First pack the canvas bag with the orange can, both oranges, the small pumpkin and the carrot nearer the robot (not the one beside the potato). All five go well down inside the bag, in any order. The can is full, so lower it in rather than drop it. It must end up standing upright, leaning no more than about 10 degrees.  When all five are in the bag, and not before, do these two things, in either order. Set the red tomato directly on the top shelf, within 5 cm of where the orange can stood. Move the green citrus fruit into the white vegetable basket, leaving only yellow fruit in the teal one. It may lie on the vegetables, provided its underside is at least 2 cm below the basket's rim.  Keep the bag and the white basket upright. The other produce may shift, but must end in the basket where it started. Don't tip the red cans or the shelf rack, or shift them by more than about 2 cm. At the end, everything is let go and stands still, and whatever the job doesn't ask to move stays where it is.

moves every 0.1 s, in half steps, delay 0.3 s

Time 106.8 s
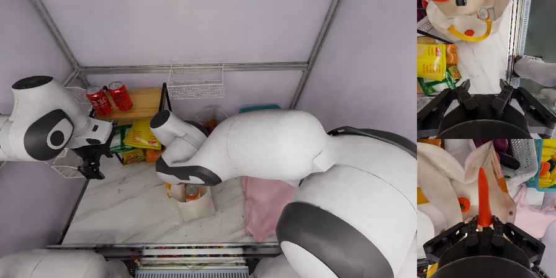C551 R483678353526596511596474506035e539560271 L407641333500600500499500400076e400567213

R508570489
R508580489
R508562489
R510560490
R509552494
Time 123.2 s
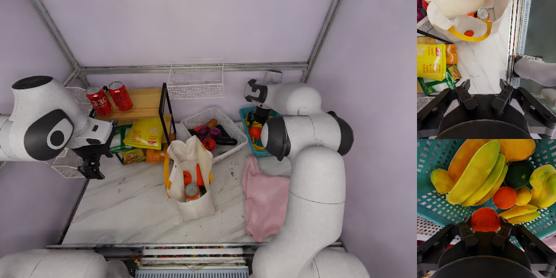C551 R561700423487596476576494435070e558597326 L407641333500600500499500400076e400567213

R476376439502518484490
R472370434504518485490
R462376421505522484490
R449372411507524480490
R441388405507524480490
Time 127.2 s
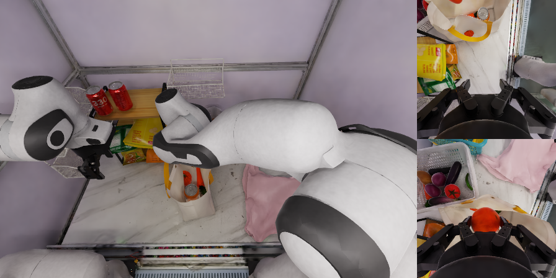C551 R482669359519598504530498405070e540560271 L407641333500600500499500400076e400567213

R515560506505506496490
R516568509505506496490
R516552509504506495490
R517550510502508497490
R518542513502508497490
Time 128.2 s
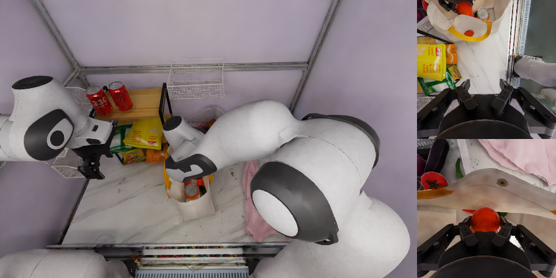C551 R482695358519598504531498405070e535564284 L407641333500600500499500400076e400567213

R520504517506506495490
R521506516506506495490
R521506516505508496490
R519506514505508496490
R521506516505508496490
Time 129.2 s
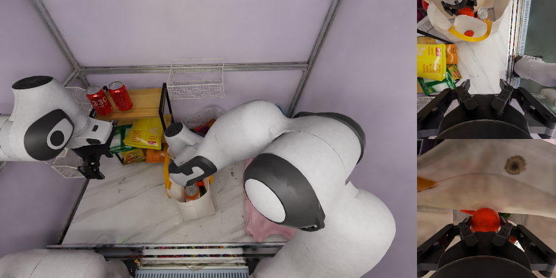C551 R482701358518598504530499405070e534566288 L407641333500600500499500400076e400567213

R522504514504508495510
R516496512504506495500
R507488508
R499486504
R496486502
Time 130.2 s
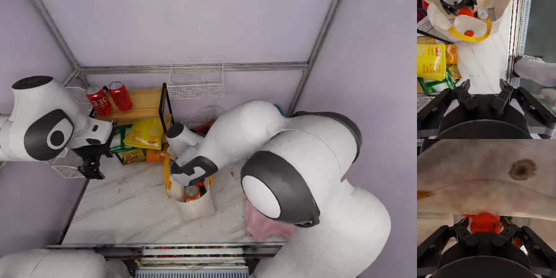C551 R484703360520598506527500404085e533567289 L407641333500600500499500400076e400567213

hold
hold
hold
hold
R500454500
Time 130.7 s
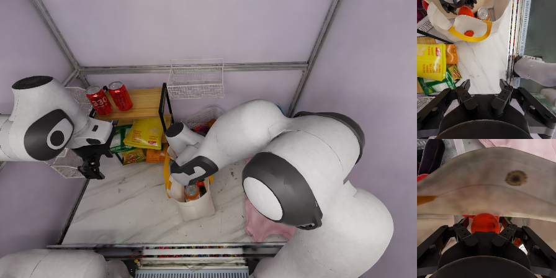C551 R484702360521598506527500404085e534566288 L407641333500600500499500400076e400567213

R500406500
R498362499
R495336494
R494328488498498506500
R494332485496498505500
R506344492495498506500
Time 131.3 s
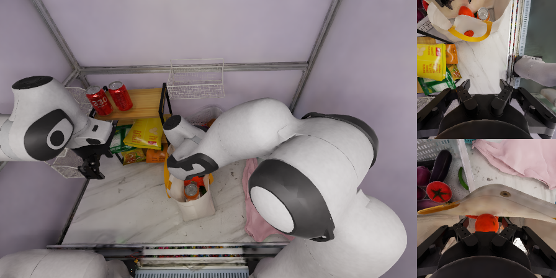C551 R485691361523597506527500404085e536564283 L407641333500600500499500400076e400567213

R514354501495498506500
R536398519489488504500
R553440535484478501500
R560476543480474500500
R564506551480472500500
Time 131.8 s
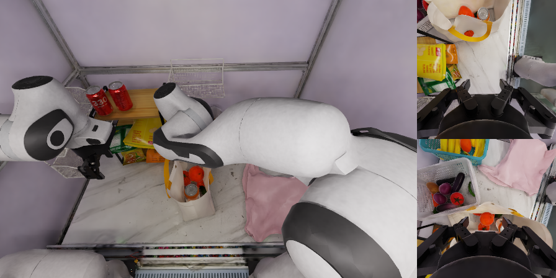C551 R487659362523597508527501404085e542559268 L407641333500600500499500400076e400567213

R563520555480472500500
R564528558481470498500
R547526548484476498500
R549526552486476499500
R553524555485474496500
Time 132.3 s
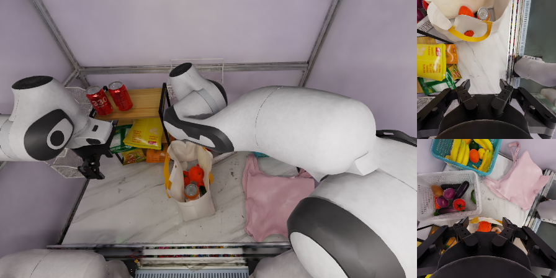C551 R500652369525597504541493409085e544559268 L407641333500600500499500400076e400567213

R563524563485472496500
R550522553488478496500
R553524555488476496500
R557524558488474496500
R565526564485472496500
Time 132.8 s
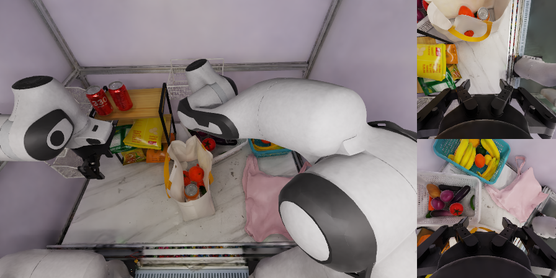C551 R511656377527596500552485416085e544560274 L407641333500600500499500400076e400567213

R552522554487478498500
R555524557487476498500
R558526559487474498500
R566526565485472496500
R553524555488478496500
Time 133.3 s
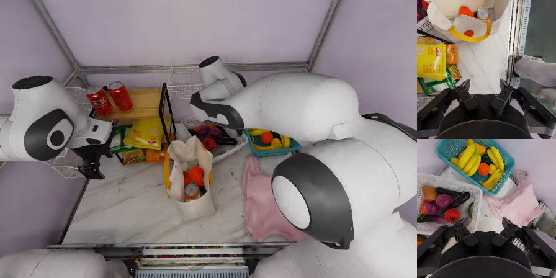C551 R523658386530595498562478425085e545562280 L407641333500600500499500400076e400567213

R557526558488476496500
R558526559487474498500
R566528565485472496500
R553524555487478498500
R557530558487476498500
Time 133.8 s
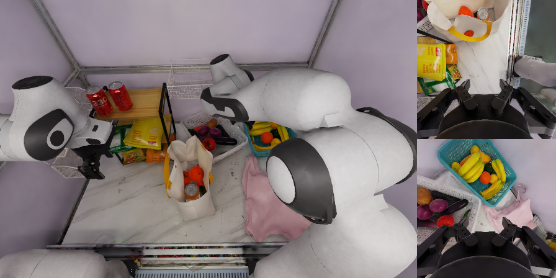C551 R535660394534594496571472435085e545564287 L407641333500600500499500400076e400567213

R557536561485474496500
R563540565485470496500
R551536556487476498500
R552546557487476498500
R554554558487472498500
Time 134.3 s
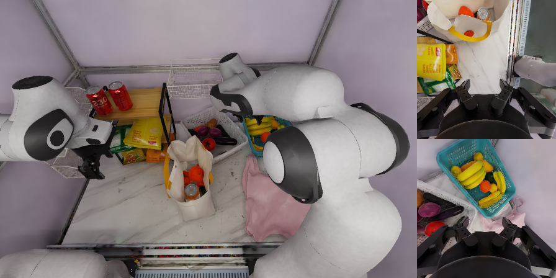C551 R546663403537593495578465448085e546567294 L407641333500600500499500400076e400567213

R559562562485470496500
R546556555488474499500
R543566555490474500500
R542574557490472500500
R544580558490470497500
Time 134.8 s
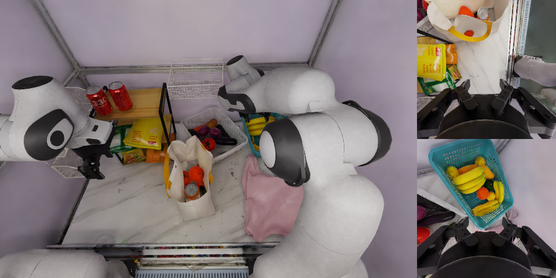C551 R557669410542590492583458462085e547572302 L407641333500600500499500400076e400567213

R537572551491474498500
R532570547493478500500
R526564542493480502500
R523558540493480502500
R519552537496482502500
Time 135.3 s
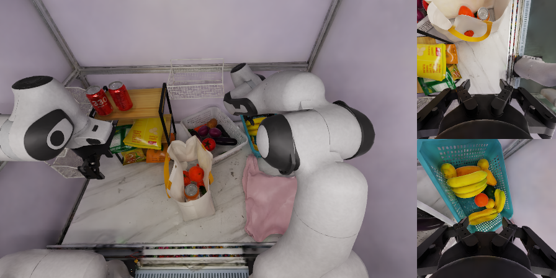C551 R565679416546588492585454477085e548578310 L407641333500600500499500400076e400567213

R516546532496484502500
R513542530498486503500
R511538526498488503500
R511536526498488503500
R511536526498490503500
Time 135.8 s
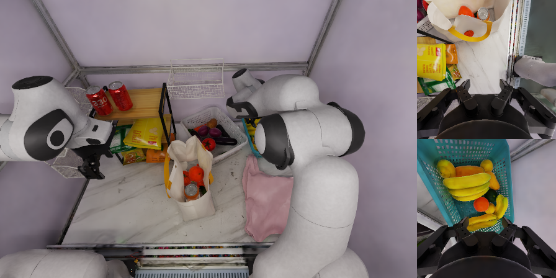C551 R569686419548588493586452485085e549582315 L407641333500600500499500400076e400567213

R511538526498490503500
R509534524498490503500
R507530520500492503500
R506526519500492503500
R502522517502494504500
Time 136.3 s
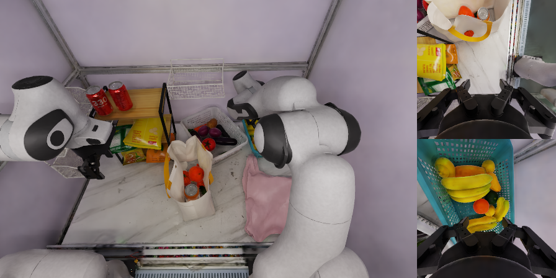C551 R571689421549587492586451489085e549584316 L407641333500600500499500400076e400567213

R502520517501494506500
R501520516501494506500
R502520511
R501516508
R496510505
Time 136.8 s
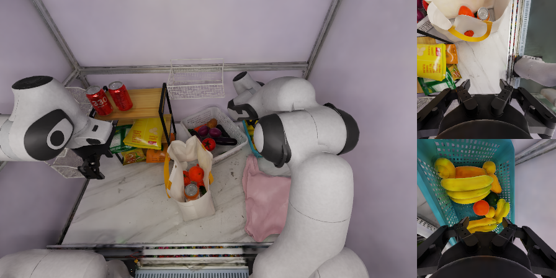C551 R571690422549587494587451491085e549585317 L407641333500600500499500400076e400567213

R495502504
R493498500
R494496498
R497498498
R499498494
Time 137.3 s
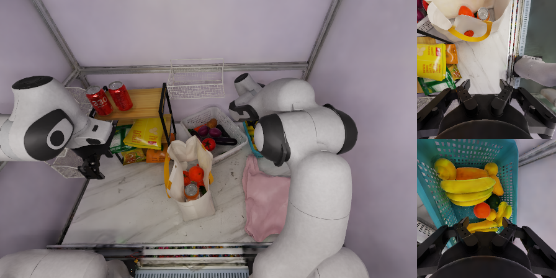C551 R572693423548588495587452493085e550586319 L407641333500600500499500400076e400567213

R499498494
R499498494
R499498494
R499498494
R499498494
R508526493
R518554493
R522566494
R526582495
R528582499
R526570502
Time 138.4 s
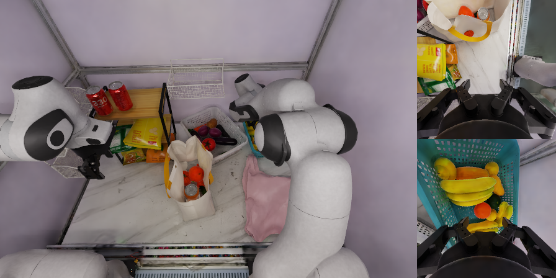C551 R573695423547588494588453493085e551587319 L407641333500600500499500400076e400567213

R523558502
R522546504504500495500
R519538504505500494500
R518530506505500494500
R517526508506500495500
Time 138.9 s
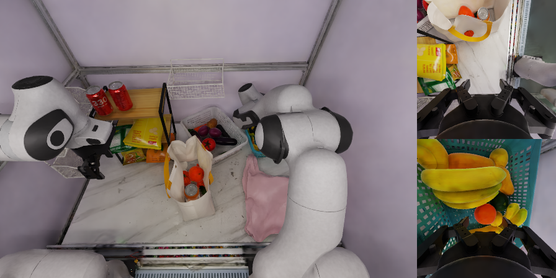C551 R576707422545589492589454493085e552592323 L407641333500600500499500400076e400567213

R517524508506500495500
R517524508508500493500
R518524506506500492500
R518526506506498492500
R515520506505498494500
